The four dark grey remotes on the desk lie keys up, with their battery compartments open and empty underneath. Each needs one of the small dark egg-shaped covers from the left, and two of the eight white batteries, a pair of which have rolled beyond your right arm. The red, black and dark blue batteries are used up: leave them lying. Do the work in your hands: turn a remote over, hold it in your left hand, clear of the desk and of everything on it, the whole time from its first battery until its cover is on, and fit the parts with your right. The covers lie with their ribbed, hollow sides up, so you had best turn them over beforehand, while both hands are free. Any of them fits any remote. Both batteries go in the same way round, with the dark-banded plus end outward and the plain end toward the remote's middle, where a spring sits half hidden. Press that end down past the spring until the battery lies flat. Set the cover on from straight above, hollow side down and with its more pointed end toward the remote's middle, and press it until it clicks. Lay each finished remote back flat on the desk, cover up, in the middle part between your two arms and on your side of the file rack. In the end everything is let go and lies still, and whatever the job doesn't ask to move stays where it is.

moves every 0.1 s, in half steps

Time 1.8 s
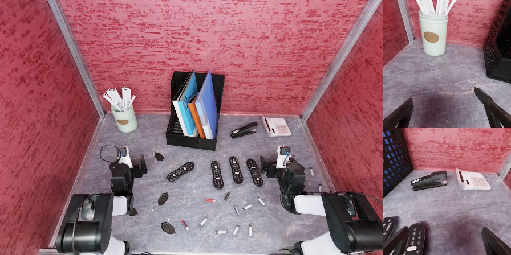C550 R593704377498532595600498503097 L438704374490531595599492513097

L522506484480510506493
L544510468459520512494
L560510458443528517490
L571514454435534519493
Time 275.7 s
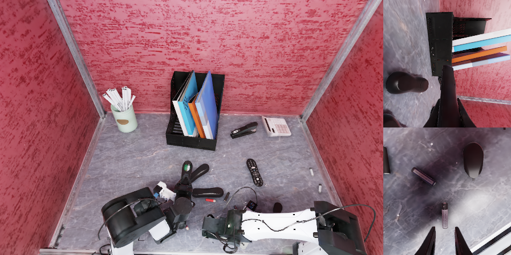C550 R547721305523593530579500439025 L499704352513514598503401513020

L500494500
L502494500
L500494500
L502494500
L502494500
R497526497498496500500 L500494500
R495550497498492500500 L500494500
R497558497498494500500 L500496500
R503556497498494498500
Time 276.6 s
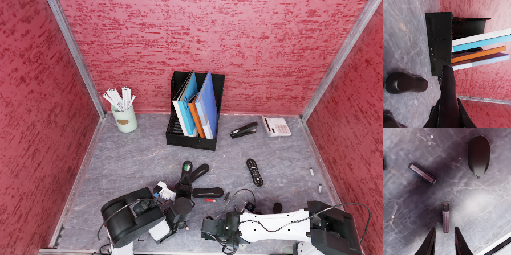C550 R547725305523593530580500440025 L499704352513513598502401513020

R500538498
R498526498
R502520498498496498495
R507518497499498496495
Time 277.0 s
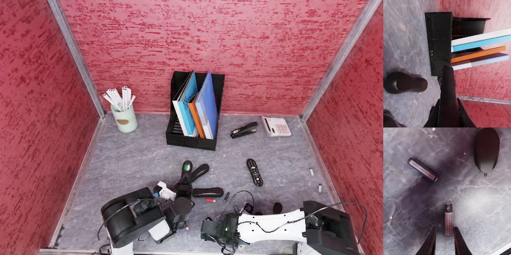C550 R546727305521593530580501440023 L499704352513513598502401513020

R509516496
R509516498
R509514498
R509512498
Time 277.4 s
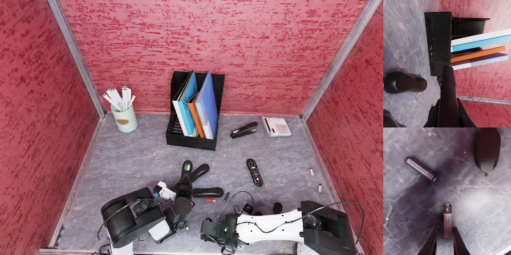C550 R546729305522593530580500441021 L499704352513513598502401513020

R507508497498498498479
R502504498498498500479
R502502500500498500491
R502502500500500500491
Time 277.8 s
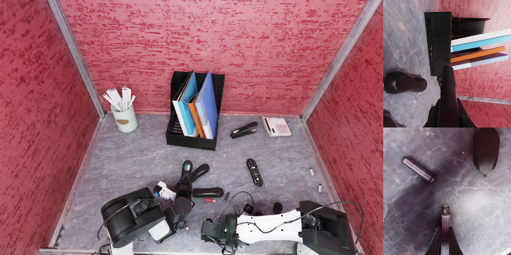C550 R547729304523593530581499441009 L499704352513513598502401513020

R500502500500500500491
R500490500
R500480498
R500460498
R502440498
R486404517490498508491
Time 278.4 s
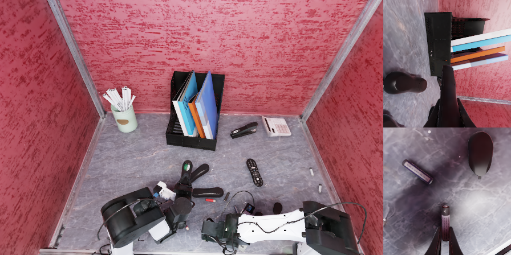C550 R547726304523593530581499442009 L499704352513513598502401513020

R472378535479494514491
R463366549470492516491 L534502473500514500490
R466370554464488515491 L569500447500526500490
R467382548460482514491 L595500420500538500490
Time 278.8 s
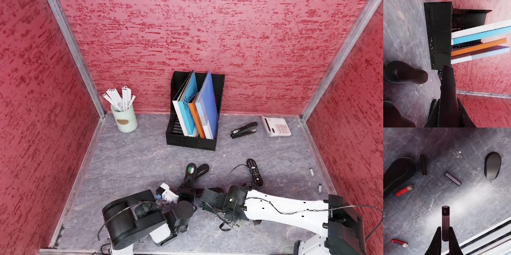C550 R539709314512597522581503442009 L502704349518513598503401513020

R467392548459480512491 L601500411498542500490
R460414555457478511491 L580500423498534500490
R450430561456478513491 L563500434498528500490
R444464570458478516491 L545498450498520500490
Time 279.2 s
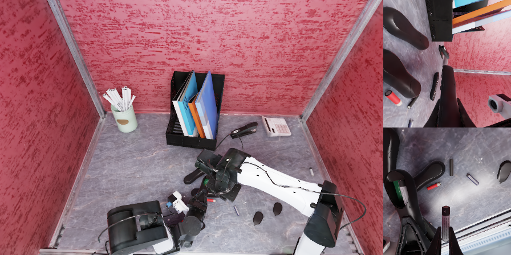C550 R529693329502600504585501447009 L518704334539513591506401512020

R439490573457480519491 L535498460498516500490
R461508541466484513491 L524498474498512498490
R480512508478488510491 L518496483500508498490
R497504483486492507491 L512496490
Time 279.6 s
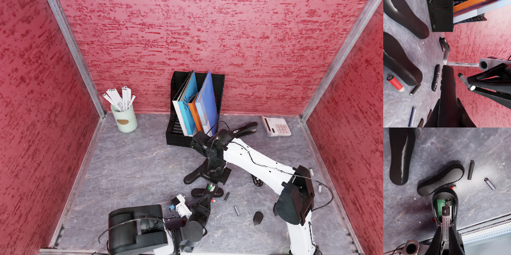C550 R524697339497599490588498452009 L521704331544513589507401512020

R497496483492494507491 L512496492
R497492487495498505491 L509496496
R493484494498500508491 L509498496
R493484496500500508491 L509498496
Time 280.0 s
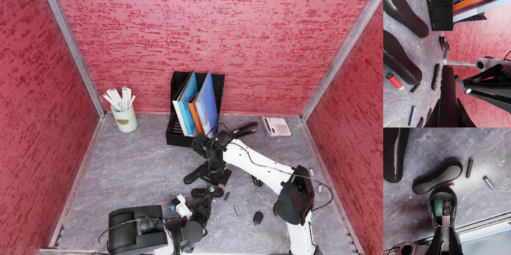C550 R524698337498599488588496454009 L521704330545513589506401511020

R493484496500500508491 L509498498
R495484497501500506491 L507498497
R495482497501500506491 L506498499
R496482499 L506500499
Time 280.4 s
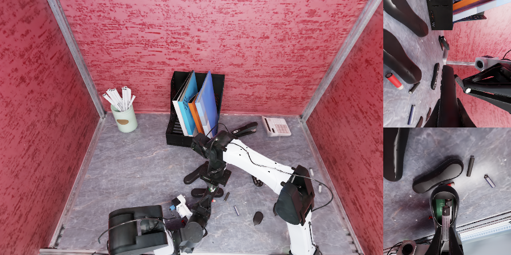C550 R524698337497599487589497454009 L521704330545513588506401511020

R496484499 L506500499
R498486502 L504500499
R500490502
R500494502
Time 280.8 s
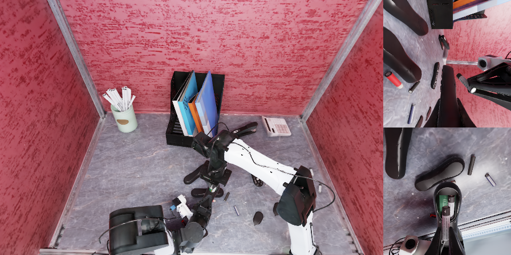C550 R523696337495599487589499454009 L522704330546513588506401511020

hold
hold
R500506502491500504491
R500512502482500508491
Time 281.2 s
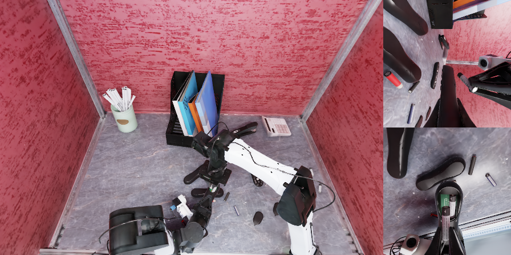C550 R523695337493599487589500454009 L522704330546513588506401511020

R498518502478500510491
R500526502480500506491
R500538500485500501491
R498542498488498497491
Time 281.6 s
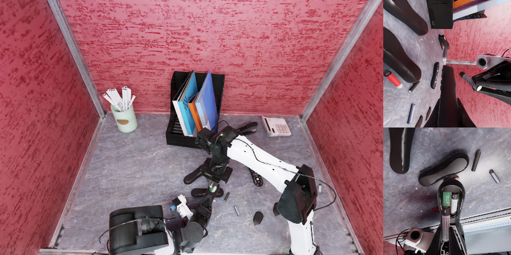C550 R523694337488598482589503454009 L522704330546513588506401511020

R500542498491500496491
R502542502491500494491
R503542503491500494491
R503540503491502494491
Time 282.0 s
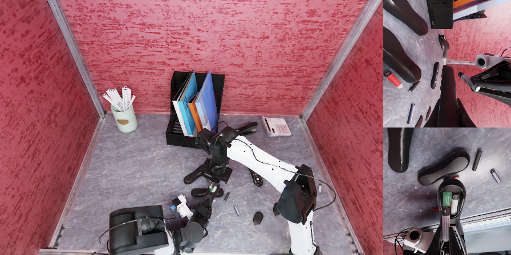C550 R522695337487597481589503455009 L522704330546513588506401511020

R503538503493502494491
R503538503493502494491
R503538503493502494491
R503534503493502494491
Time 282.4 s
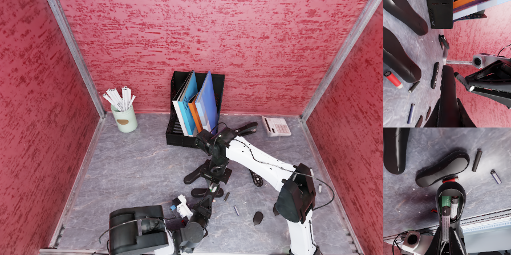C550 R523698337489597479589500455009 L522704330546513588506401511020

R502522502495502495491
R500508502
hold
R500496500
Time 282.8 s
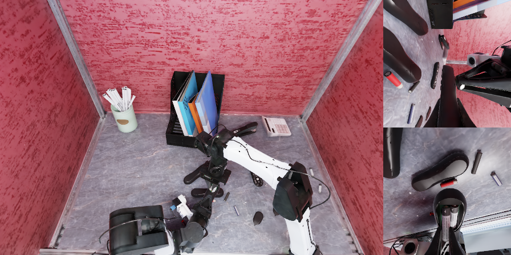C550 R523700337490597477589498454009 L522704330546513588506401511020

R500496500
R500496500
R500496500
R500496500
R500496500
R500496500
R500496500
R500496500
hold
R502498502
R505498507
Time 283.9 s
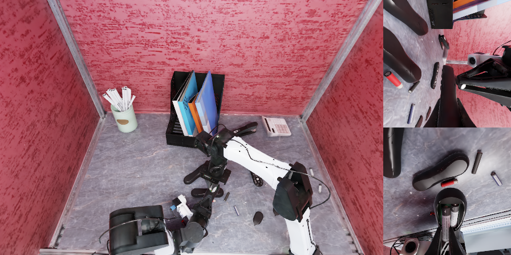C550 R523700337490597477589498454009 L522704330546513588506401511020

R505500507
R503502505
R503502503500498500514
R504498501500498500508
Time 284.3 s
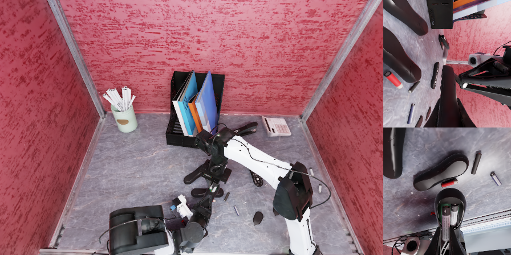C550 R523699338490597478589499454015 L522704330546513588506401511020

R504500501500498500506
hold
R502492498513498495500
R501486494525498487500
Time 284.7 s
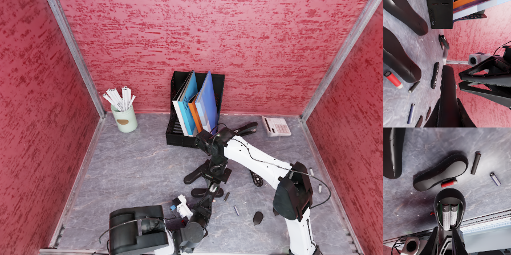C550 R523699338491597479589498454017 L522704330546513588506401511020

R501486496525498489500
R501486496520498494500
R506490501513502499500
R509496506509502498500
